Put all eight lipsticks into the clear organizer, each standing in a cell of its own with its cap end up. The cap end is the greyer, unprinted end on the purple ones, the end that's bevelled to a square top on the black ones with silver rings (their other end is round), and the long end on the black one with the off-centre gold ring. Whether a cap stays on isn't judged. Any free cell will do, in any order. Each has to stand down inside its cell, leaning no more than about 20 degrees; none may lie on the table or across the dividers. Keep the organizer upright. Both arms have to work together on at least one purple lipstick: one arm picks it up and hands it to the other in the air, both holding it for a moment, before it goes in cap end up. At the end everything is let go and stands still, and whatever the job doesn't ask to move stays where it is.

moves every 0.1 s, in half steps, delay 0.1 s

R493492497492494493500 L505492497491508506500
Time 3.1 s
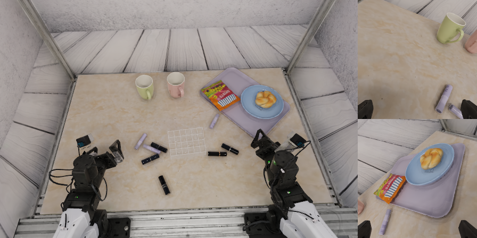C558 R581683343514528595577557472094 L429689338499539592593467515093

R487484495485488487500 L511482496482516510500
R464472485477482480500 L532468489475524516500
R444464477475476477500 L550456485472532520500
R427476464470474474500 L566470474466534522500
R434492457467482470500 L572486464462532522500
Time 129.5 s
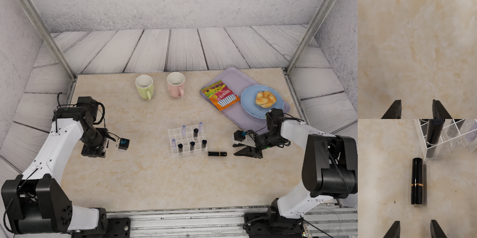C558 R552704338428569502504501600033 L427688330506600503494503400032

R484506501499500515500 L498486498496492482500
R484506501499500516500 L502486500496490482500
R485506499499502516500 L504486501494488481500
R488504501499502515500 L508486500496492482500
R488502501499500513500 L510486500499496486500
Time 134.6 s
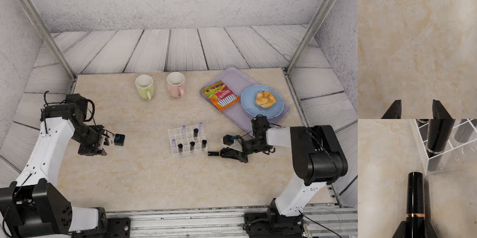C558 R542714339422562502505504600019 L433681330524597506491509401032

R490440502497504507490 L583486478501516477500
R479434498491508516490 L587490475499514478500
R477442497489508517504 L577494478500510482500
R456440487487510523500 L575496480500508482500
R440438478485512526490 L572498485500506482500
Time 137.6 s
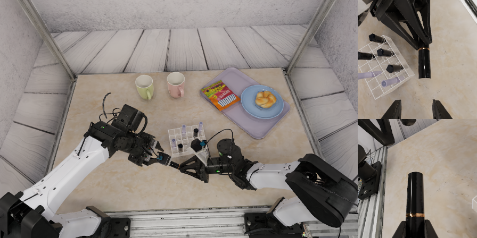C558 R498691316405532505518542589019 L481677322557582506461534415032

R493478514509502506504 L509502494
R497488507505502503500 L505502497
R500496502502500502490
hold
R502502500500500500504
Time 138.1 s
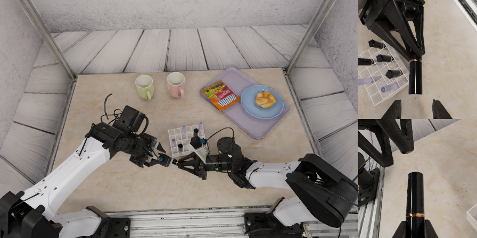C558 R497688319404528508519538590019 L483678321559581505460534415032

hold
R502502500500500500490
R502504498
R502504498500500498504
R502504498
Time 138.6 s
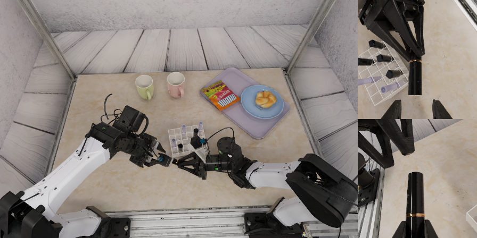C558 R497688319404528508518538591019 L483678321559581505460535415032

R502504498498500498490
R502504498 L501506504500500500508
R502504498498500498504 L504510507500500500508
R502504498 L512522510
R502504498498500498490 L521530510
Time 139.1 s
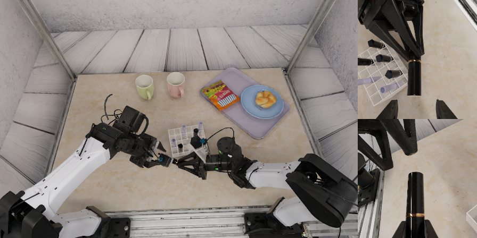C558 R497688319404528508518538591019 L483678321559581505460534415040

R502504498 L518526506
R502504500500500498504 L518522508
L517516513
R502500500500500500490 L517518511
L515520511
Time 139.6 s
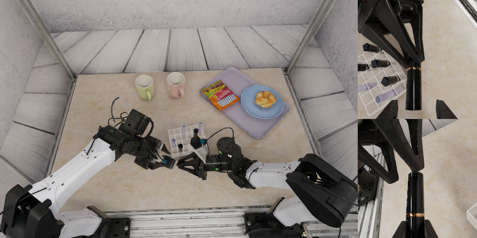C558 R497688319404529508519539590019 L486683321560580503459534415040

R500498500500500502504 L511520512
L511518512
R500498500500500502490 L509518512
L507516513
R500496500502500502504 L505512513
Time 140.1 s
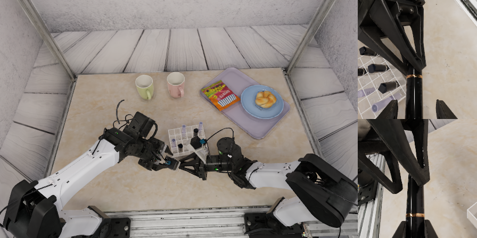C558 R497689318405529507519539590019 L489686321560580503459534415040

L501510512
R500498500500500500490 L500506510
L498506509
R498498502500500500504 L498506509
R498498502 L498508509
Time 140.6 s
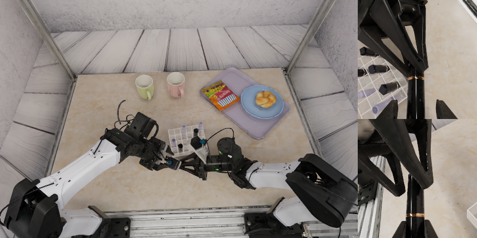C558 R497688318404529508519539590019 L489686321560580503459534415040

R498498500500500500490 L498506509
L499504504
R498498502500500500504
R498498500
R498498502502500500490
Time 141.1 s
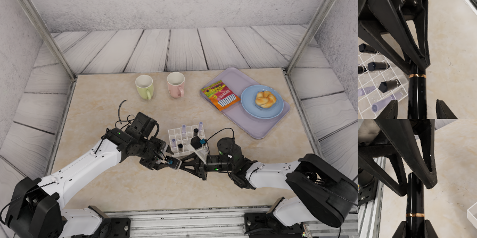C558 R497688318404529508519539590019 L489687322559581505460534415040

R498498502
R498498502500500500504
R498498500 L500498500500500500472
R500498500500500500490 L500500500500500500472
L500500500500500500485
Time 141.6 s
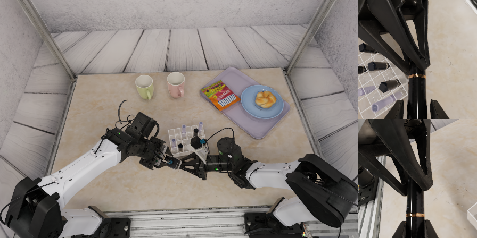C558 R497688318404529508519539590019 L489687322559581505460534415024

R500500500500500500504 L500500500500500500493
L500498500500502500493
R500498500500500500490 L500500500500500500493
hold
R500500500500500500504
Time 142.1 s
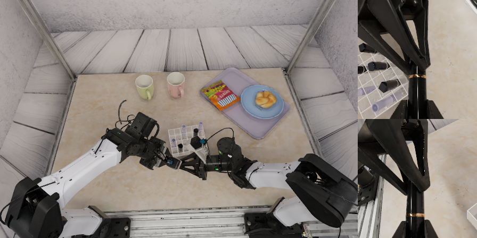C558 R497688318404529507519539590019 L489687322559581505460534415020

hold
R500500500500500500490
hold
R500500500500500500504
R500500500500500500514
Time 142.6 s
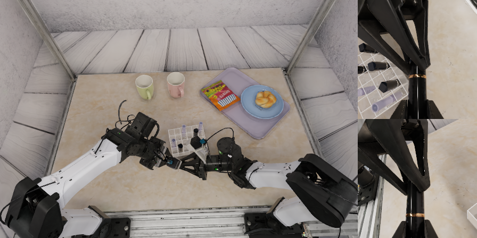C558 R497688318404529507519539590019 L489687322559581505460534415020

R500500500500500500514
R500500500500500500510
hold
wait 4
R516500497
R529500494
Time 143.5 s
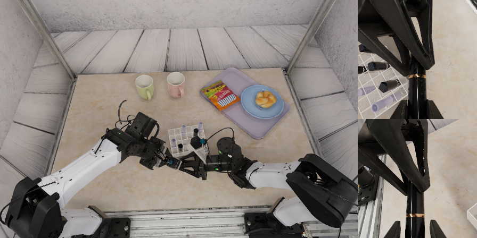C558 R497688318404529507519539590032 L489687322559581505460534415020

R557504488 L492486502
R581514479 L482474504
R564522476497496497500 L484474503
R545522472498494488500 L486466509508506509490
R533522475496494480500 L488462511514510517490
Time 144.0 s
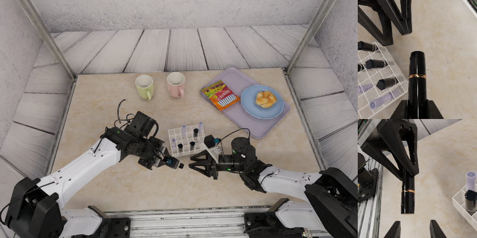C558 R507686319404527512522537590032 L487686322557582504459532414020

R546524478496496472500 L486450521521512530490
R556522484497498466500 L484450530523512540490
R563524489496500462500 L485450536522514546490
R568528485493500458500 L480452541521514551490
R577534486493502457500 L477456548521514553490
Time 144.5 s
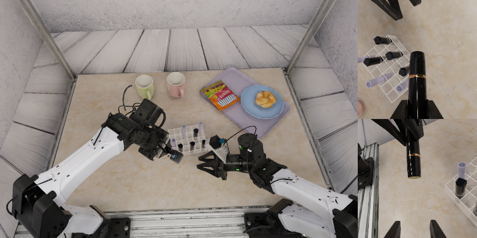C558 R515683318409539514527530591032 L488675328544589512449536422019

R581536485490502455500 L476458550522514555490
R583534485490502455500 L477468554522514555490
R582530483490502455500 L479474556522514555490
R580526483493500457500 L479490558522514555490
R578524483493500458500 L482500559522514557490
